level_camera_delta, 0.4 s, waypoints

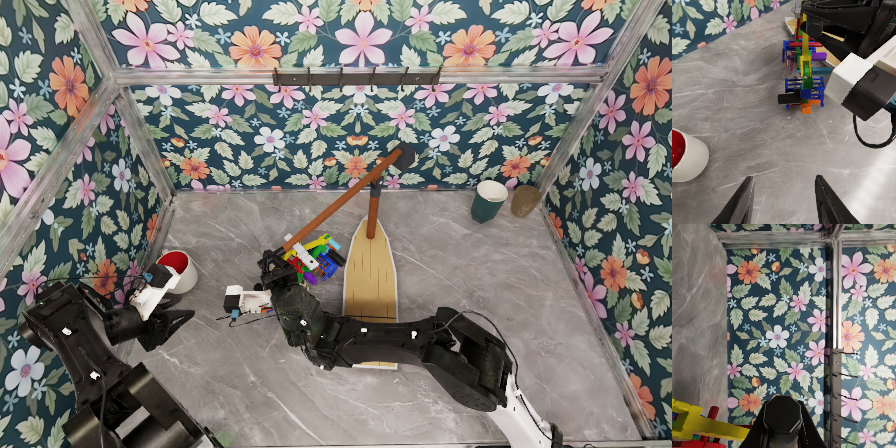R -141 689 462, -42 3 91, 0 -100 3, 18. L -301 693 351, 57 58 58, 71 1 -70, 45. Camera 900, 0 78 63, 100 0 0

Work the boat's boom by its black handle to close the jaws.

R502531505502501491487 L500500500500500500501
